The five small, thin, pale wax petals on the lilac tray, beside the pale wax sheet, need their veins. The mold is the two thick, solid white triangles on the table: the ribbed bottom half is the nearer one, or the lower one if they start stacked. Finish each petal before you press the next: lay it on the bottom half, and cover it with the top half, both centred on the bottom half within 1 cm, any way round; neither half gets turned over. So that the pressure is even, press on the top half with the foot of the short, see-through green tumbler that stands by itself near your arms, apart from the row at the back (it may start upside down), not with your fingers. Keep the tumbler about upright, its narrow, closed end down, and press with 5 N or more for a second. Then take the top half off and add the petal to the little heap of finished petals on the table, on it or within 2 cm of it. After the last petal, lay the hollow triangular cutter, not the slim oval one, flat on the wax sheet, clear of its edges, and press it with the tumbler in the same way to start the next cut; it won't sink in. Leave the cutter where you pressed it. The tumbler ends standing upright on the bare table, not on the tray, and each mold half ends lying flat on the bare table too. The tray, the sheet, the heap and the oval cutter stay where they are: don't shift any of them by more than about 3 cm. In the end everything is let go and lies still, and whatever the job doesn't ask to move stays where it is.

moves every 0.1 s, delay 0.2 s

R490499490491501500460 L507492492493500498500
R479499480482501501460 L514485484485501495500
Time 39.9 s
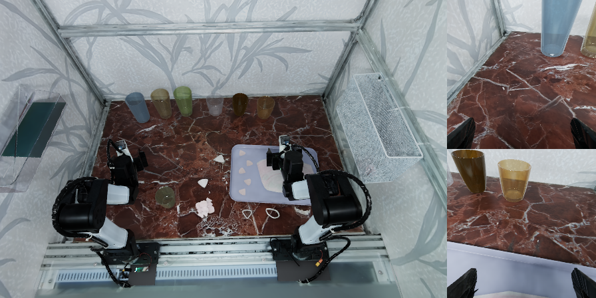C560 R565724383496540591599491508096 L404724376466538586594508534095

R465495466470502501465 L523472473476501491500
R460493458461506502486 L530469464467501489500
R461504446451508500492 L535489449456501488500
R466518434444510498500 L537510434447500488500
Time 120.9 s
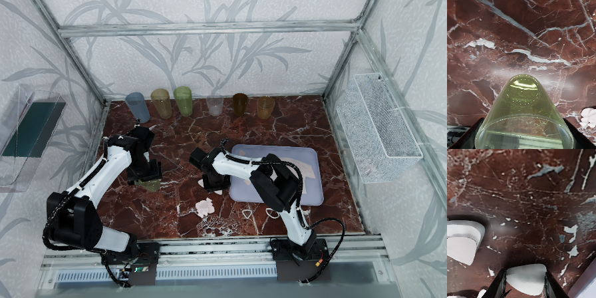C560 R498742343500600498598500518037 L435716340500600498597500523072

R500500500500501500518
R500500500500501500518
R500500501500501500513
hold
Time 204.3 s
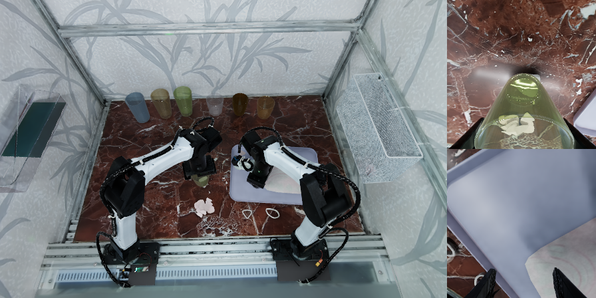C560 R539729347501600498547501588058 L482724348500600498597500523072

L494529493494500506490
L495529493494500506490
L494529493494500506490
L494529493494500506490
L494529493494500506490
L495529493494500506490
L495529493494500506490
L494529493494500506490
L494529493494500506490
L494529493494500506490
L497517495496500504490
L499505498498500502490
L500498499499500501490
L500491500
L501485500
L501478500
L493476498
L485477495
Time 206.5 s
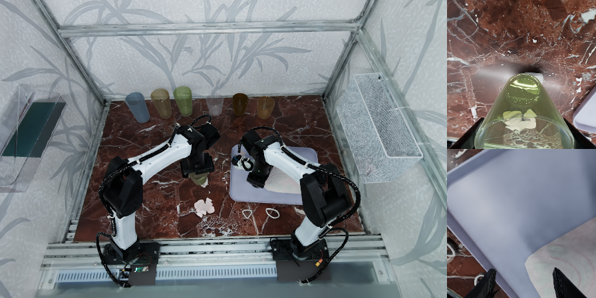C560 R537727348500600500547500588058 L473719348499600496597502526072

R444508503497501499500 L439487486502504499490
R444510502497502499500 L441492488501505499490
R446510501497504498500 L442493491502506499490
R446509501497504498500 L443493492503506498490
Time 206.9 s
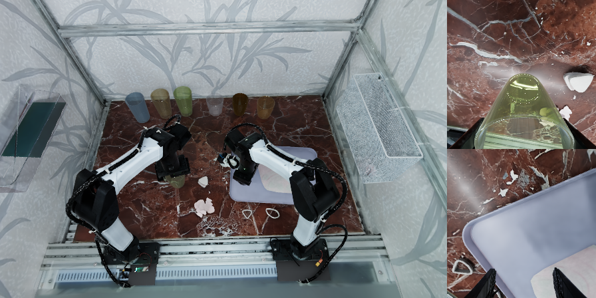C560 R518727350499600501544500590058 L452717343499600496596502528072

R445509501496504498500 L455493493503507499490
R446510501496504497500 L467493495503507499490
R447511500496504497500 L484494498502508499490
R448512498496503497500 L493494498502506499490
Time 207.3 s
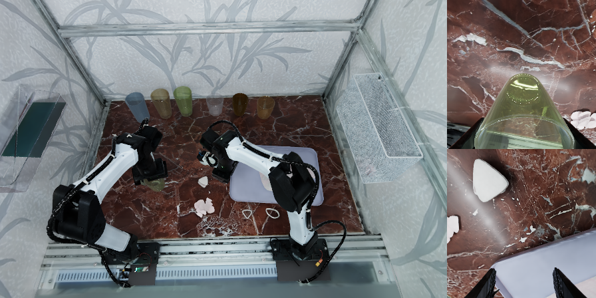C560 R501726352498600501544500590058 L437717341500600496596501529072

R460518496496503496500 L498493499502505499490
R472523494496503496500 L499493499502503499490
R489530493495503495500 L499493499502502499490
R498534494496503496500 L499493500502502499490
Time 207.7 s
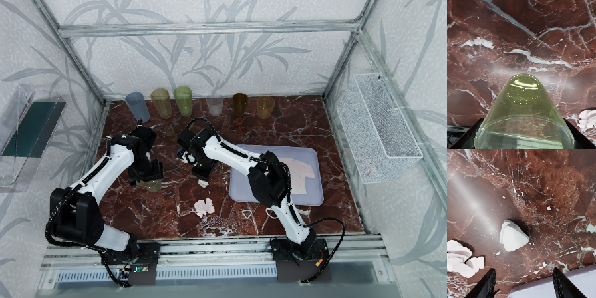C560 R484727353498600501545500589058 L436718340500600496597501524072

R500530496497502497500 L499493499
R500528496498501498500 L500495499
R499525497 L500497499
R499525497498501498500
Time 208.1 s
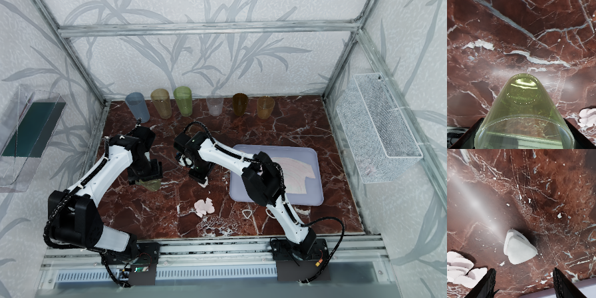C560 R484732352500600500546500589058 L436716341500600499597500523072

R499524497498501498500
R500525496498501498500
R501526496497500497500
R501525496497500497500
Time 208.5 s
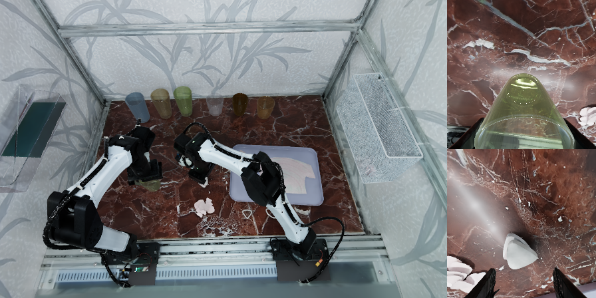C560 R484733353499600500546500589058 L436716340500600498597500522072

R501523496497500498500 L501499502
R500520496498500498500
R500519496498500498500
R500518495498500498500
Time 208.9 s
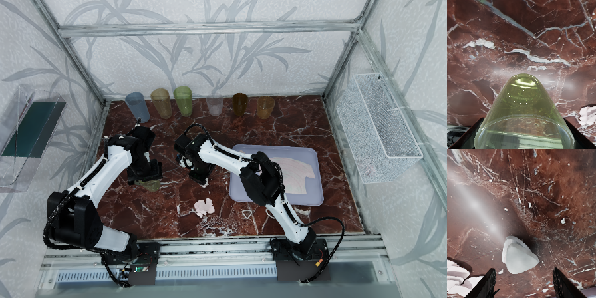C560 R484735353500600500547500589058 L436716340500600498597500522072

R501518496498500498500
R501517496498500498500
R500512497
R499506498
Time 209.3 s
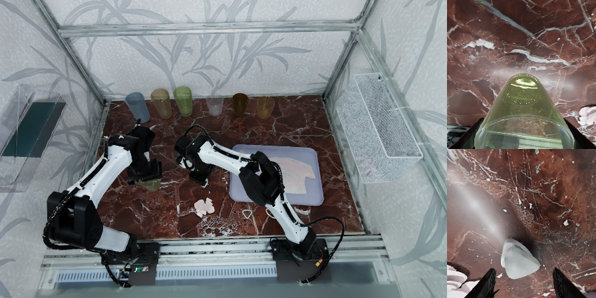C560 R484738352501600499547501589058 L436716340500600498597500522072

hold
R499498499
R500498499
R500498499
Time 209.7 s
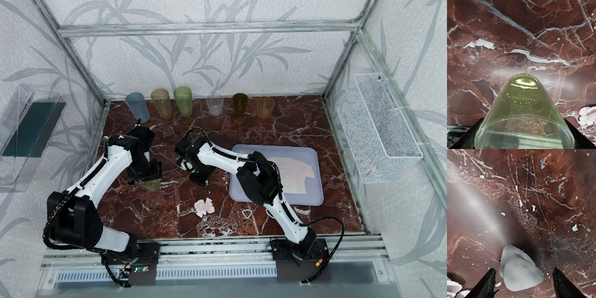C560 R484740352502600498547501588058 L436716340500600498597500522072

R500498499
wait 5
R501497499
R501496499
R501496499
R500496500
R500496500
R500496500
R500496500
R500496500
R499496500500500500465
R499497501500500500465
R499497501500500501481
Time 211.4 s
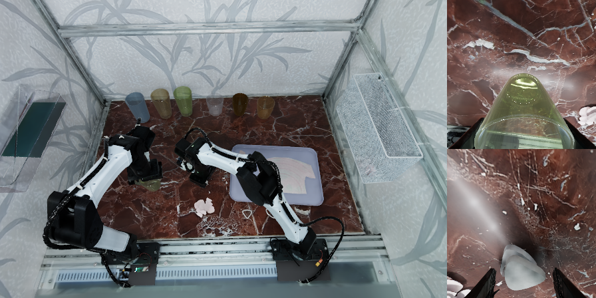C560 R485740351502600498547501589040 L436716340500600498597500522072

R498497502500500501488
R498497502501500501488
R498497502501500501488
R498498502
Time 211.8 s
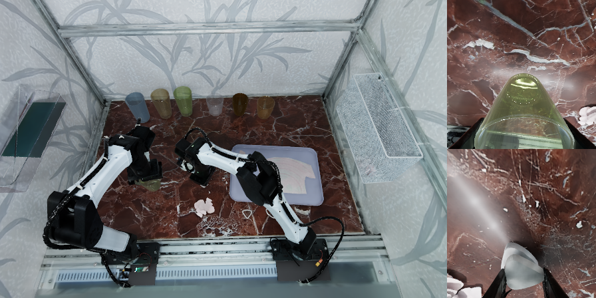C560 R485739351502600497547501588037 L436716340500600498597500522072

R498498502
R499498502
hold
R500493501
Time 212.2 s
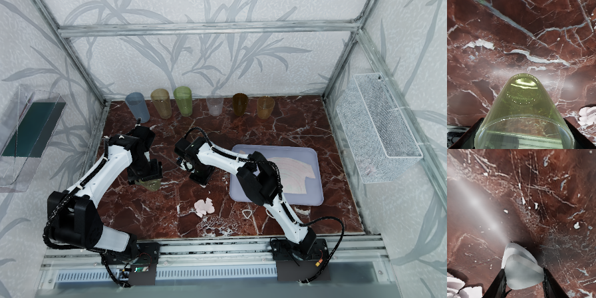C560 R484739351502600498547501588037 L436716340500600498597500522072

R500485501
R506482497
R513482493
R531481482
R545479475
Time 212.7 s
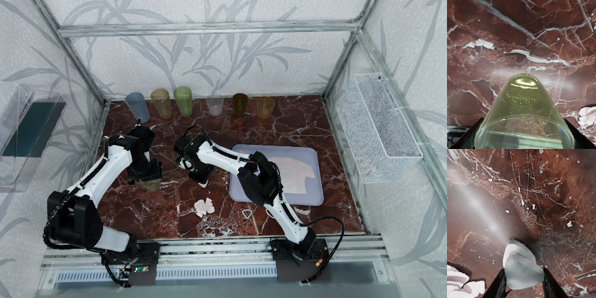C560 R484735352501600499547501588037 L436716340500600498597500522072

R542495476
R530510486
R514527497
R506536501
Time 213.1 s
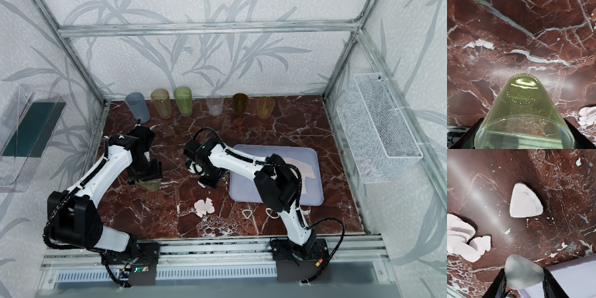C560 R497729343502600498547501588037 L436716340500600498597500522072

R500531504
R499528505
R500526504
R502525502
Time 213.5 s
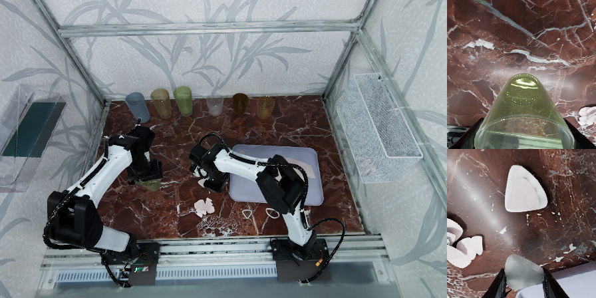C560 R498736343500600499547501588037 L436716340500600498597500522072

R504523500498499498490
R506520499498499497490
R507518499498499497490
R507517499497499497490
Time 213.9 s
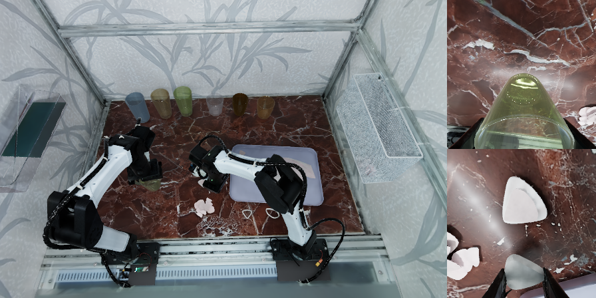C560 R497738344499600500547500588037 L436716340500600498597500522072

R507517498497499497490
R507517498497499496490
R506515498498499497490
R504510498
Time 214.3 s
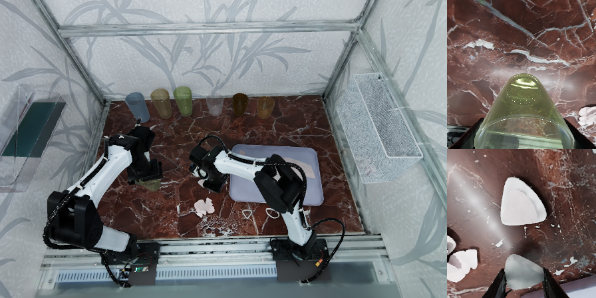C560 R498740344500600499547501588037 L436716340500600498597500522072

R502503500
hold
R499498502
hold
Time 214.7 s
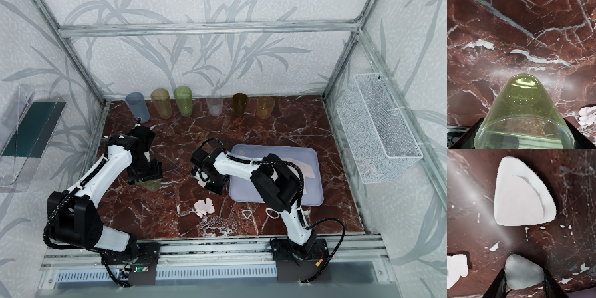C560 R499742343501600498546501589037 L436716340500600498597500522072

hold
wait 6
R500499500500500500518
R500499500500500500518
R499499500500500500514
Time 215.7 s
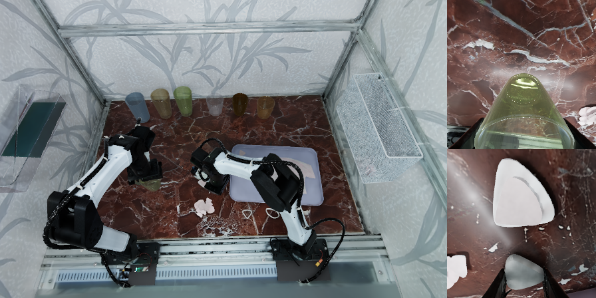C560 R499742343501600498546501589046 L436716340500600498597500522072

hold
hold
hold
hold
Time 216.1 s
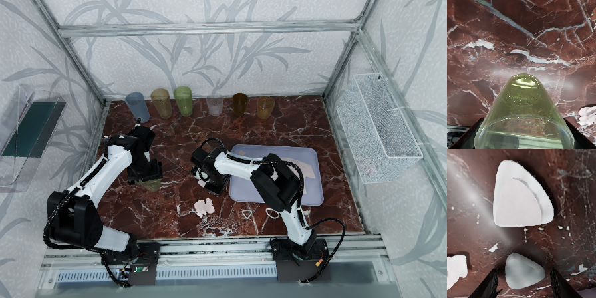C560 R498742343501600498546501589053 L436716340500600498597500522072

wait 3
R500490500
R500479500
R495474502500504500500
R490473504500507500500
R476481509500517500500
